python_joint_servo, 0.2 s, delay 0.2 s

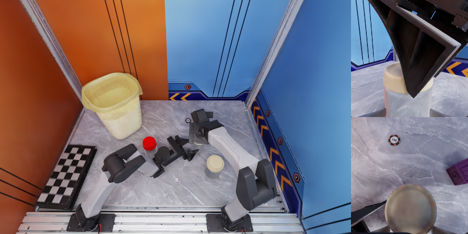R joints 22 91 74 -45 13 22, 337 -190 120, 51 -2 -86, -6 -100 -1, 65. L joints -51 135 64 78 5 -1, 355 -164 60, 55 -83 11, -84 -55 1, 68. Camera -126 -67 881, 64 0 -77, 0 -100 0
right.servo_j([0.391, 1.580, 1.285, -0.777, 0.220, 0.392])
right.gripper.move(0.065)
left.servo_j([-0.891, 2.362, 1.114, 1.355, 0.094, -0.021])
left.gripper.move(0.068)

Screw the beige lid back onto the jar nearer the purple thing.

right.servo_j([0.402, 1.597, 1.253, -0.744, 0.245, 0.457])
right.gripper.move(0.055)
left.servo_j([-0.889, 2.364, 1.107, 1.305, 0.100, -0.005])
left.gripper.move(0.057)
